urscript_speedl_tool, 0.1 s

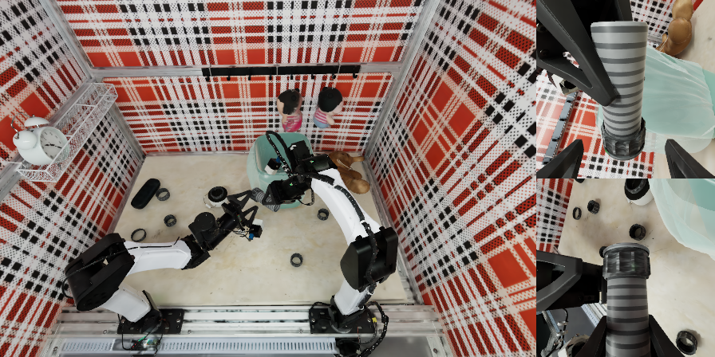R -7 652 432, -65 75 3, 69 57 45, 35. L -67 670 446, 67 -2 74, 19 97 -14, 72. Camera 890, -1 78 63, 100 2 0

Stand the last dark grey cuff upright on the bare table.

speedl(in_tool([0.000, 0.000, 0.000, 0.00, 0.00, 0.00]), a=5) # right
rq_move(255) # right
speedl(in_tool([-0.008, -0.001, 0.064, 0.00, 0.00, 0.00]), a=5) # left
rq_move(64) # left
